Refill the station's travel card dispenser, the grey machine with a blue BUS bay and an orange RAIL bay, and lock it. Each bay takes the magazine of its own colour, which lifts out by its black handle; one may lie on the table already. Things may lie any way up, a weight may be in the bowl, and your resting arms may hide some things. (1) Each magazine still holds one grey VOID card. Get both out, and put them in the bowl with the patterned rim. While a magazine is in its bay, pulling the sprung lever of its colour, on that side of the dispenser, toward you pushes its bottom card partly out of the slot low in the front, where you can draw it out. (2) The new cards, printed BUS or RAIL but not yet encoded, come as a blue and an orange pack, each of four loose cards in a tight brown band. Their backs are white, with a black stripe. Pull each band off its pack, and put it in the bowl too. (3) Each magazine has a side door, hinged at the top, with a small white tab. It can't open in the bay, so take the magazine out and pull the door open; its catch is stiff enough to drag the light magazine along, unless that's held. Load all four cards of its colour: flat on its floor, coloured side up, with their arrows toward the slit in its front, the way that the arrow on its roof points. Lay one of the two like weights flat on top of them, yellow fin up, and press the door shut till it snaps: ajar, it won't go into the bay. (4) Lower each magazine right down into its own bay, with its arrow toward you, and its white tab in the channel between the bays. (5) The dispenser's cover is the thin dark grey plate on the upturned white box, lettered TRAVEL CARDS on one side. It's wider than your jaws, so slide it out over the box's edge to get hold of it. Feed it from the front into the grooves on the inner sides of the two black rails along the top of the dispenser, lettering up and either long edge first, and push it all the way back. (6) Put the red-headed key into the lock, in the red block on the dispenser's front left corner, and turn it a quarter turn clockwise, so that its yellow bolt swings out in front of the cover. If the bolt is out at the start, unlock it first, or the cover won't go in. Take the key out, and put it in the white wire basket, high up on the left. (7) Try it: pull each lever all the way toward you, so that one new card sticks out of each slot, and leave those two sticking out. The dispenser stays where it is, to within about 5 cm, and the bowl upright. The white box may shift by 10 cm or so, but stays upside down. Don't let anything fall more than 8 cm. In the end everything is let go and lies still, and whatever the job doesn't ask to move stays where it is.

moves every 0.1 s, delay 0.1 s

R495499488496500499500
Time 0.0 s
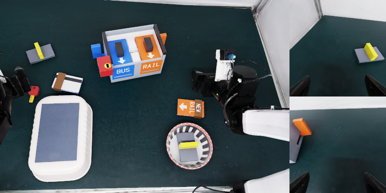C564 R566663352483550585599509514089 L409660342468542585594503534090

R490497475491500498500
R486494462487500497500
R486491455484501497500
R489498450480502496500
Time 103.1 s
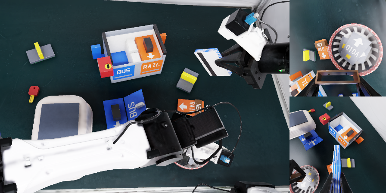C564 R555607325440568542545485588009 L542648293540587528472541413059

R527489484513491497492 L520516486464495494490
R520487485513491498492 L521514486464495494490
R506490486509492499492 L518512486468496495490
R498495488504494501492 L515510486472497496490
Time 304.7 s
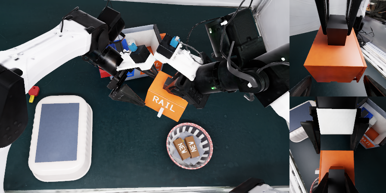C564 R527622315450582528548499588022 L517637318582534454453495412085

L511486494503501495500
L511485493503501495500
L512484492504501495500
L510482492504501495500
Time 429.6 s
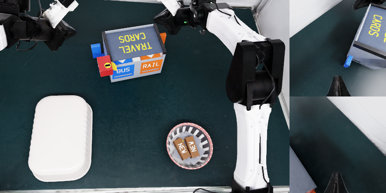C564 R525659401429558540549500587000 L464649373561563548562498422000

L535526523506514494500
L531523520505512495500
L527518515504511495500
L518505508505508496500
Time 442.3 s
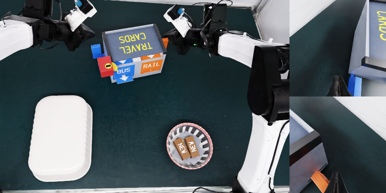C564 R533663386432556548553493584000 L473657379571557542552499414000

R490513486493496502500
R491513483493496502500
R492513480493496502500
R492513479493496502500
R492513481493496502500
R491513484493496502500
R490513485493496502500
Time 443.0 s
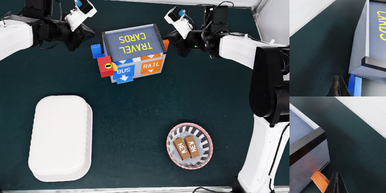C564 R534663385432556548554493584000 L473657379571557542552499414000

R490513486494496502500
R490513486494496502500
R490513486493496502500
R490513486493496502500
R490513486493496502500
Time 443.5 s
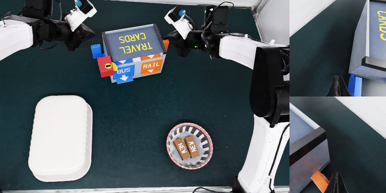C564 R534663384432556548554493584000 L473657379570557542552499414000

R491513483493496502500
R492513480493496502500
R492513479493496502500
R491513482493496502500
R490513485493496502500
R490513486493496502500
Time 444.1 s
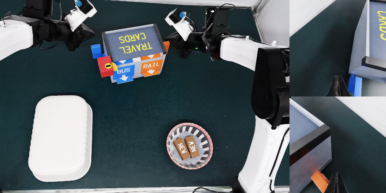C564 R534663383432556548554493584000 L473657379570557542552499414000

R490513485493496502500
R490513485493496502500
R490513486493496502500
R490513486493496502500
R490513486493496502500
R487513496493495502500
R484512505493495502500
R480512517494495502500
R477512527495495502500
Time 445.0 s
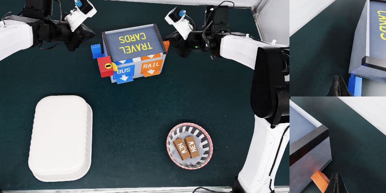C564 R534663385432557546553496585000 L473657379570557542552499414000

R477512531496496501500
R477512532496496501500
R479511526497497501500
R482511524
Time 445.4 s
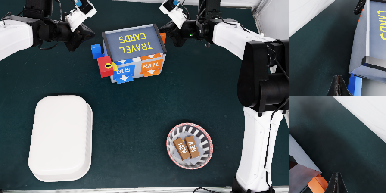C564 R528664395430557542550498587000 L473657379570557542552499414000

R490510515
R494509511
R498510508
R498510508
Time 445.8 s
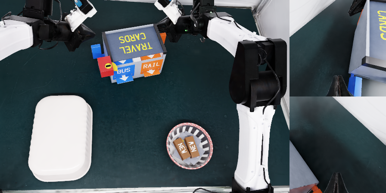C564 R526664397429557540549500587000 L473657379570557542552499414000

R501510499
R505509490
R508508481
R509501475
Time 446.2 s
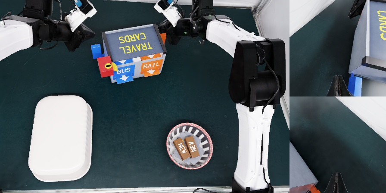C564 R528670395430559539550502587000 L473657379570557542552499414000

R504487484504500500500
R501482487505500501500
R501482488505500501500
R501482487505499501500
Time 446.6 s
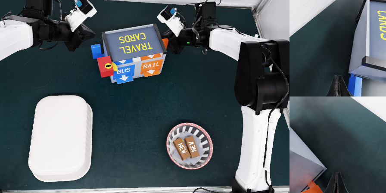C564 R530671389430560539551503586000 L473657379570557542552499414000

R501482489505499501500
R500482491505499501500
R500482491505499501500
R500483489504499501500
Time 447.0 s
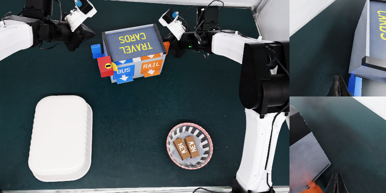C564 R531671386431559541551501586000 L473657379570557542552499414000

R500485488503499501500
R499485488
R499487489
R498489491
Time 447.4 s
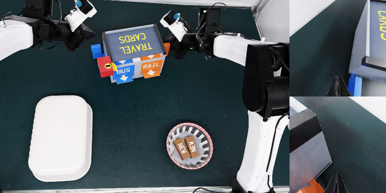C564 R531669385431559543552499585000 L473657379570557542552499414000

R497490492
R497490492
R497490492
R497490492
R497491493
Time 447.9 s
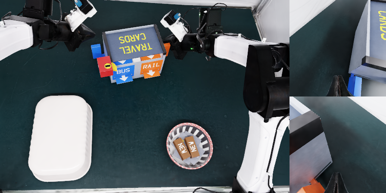C564 R532668384431559543552499585000 L473657379570557542552499414000

R496493495
R495494496
R495494496
R493494502 L496492498500500500540
R491494509 L492484496500500500540
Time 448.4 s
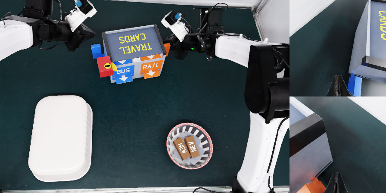C564 R532668384431559543552499585000 L473657379570557542552499414015

R489493515 L489476493499501500540
R487494522501497501500 L486468491500501500540
R486501524501497501500 L486467491500501500540
R486508523 L489467492500502499523
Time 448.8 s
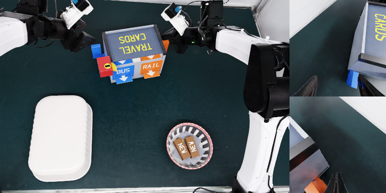C564 R531663389431558543551498586000 L469652377569558543553499415082

R486511521 L494476493500502499507
R486511521 L498484495
R486511522 L500489497
R486511522 L501491498
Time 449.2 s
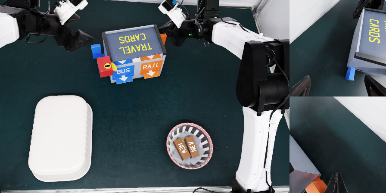C564 R527663396429557541549499587000 L467648376569559542553499415088

R491506519 L501491498
R498502515 L501490499
R504497512499502499500 L501490499
R506492513500503499500 L500490500
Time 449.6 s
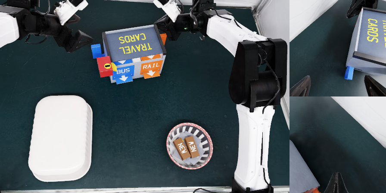C564 R523660397427557538547501589000 L468647376570559541552498415088

R513491515501504498540 L500493500
R520490516502506497540 L499496501
R524492514503506497540
R528493512503506497540
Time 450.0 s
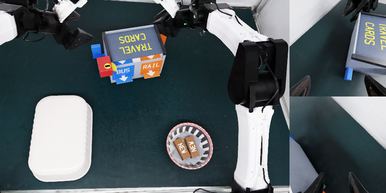C564 R523657396426557536546504589046 L468645376571557541551499414088

R528490509504505497540
R524486505504503497524
R519482501505502497507 L500502500
R519480500505501498500
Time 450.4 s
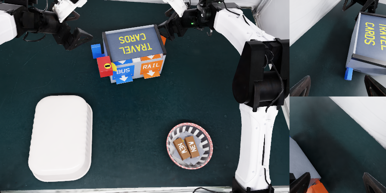C564 R530657397428559538549504587088 L468645376571557541551499414088

R520479500505502498500
R521480500505501498500
R527478499506502498500
R533475497506503498500
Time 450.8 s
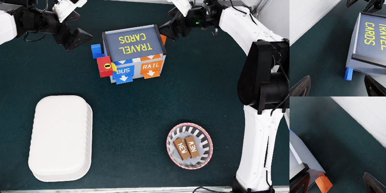C564 R531653393427559535547506588088 L468645376571557541551499414088

R535474497507504497500
R538474500507504497500
R531481506508504496500
R524489509507504496500
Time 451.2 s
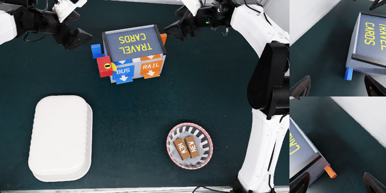C564 R537646389426557535547506588088 L468645376571557541551499414088

R519496510506504496500
R518497512506504496500
R517495513506504496500
R517494514507504496500
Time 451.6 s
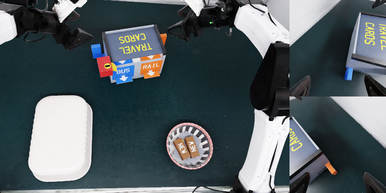C564 R538646388426558535546506588088 L468645376571557541551499414088

R516494513506504496500
R513494513506504497500
R508494510505503497500
R503494508504502498500
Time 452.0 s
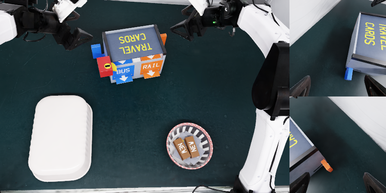C564 R541646390428558539549503587088 L468645376571557541551499414088

R501494505503501499500
R500495503
R499497500
R499499499
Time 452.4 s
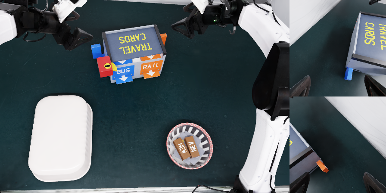C564 R542645392429558541550499587088 L468645376571557541551499414088

R499499499
hold
R499502499
R499501499
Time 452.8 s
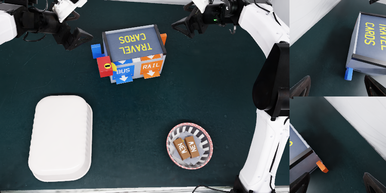C564 R542645392429557541550499587088 L468645376571557542551499414088

R499502499
R500502499
hold
hold
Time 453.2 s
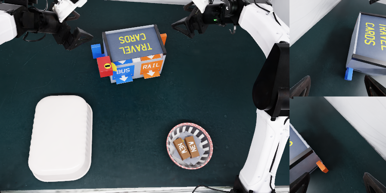C564 R542645392429557541550499587088 L468645376571557542551499414088

hold
R499502499
hold
hold
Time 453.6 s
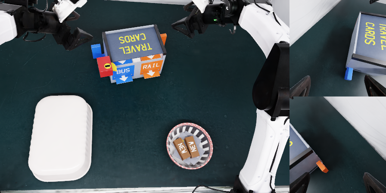C564 R542645392429557541550499587088 L468645376571557542551499414088

hold
hold
hold
hold
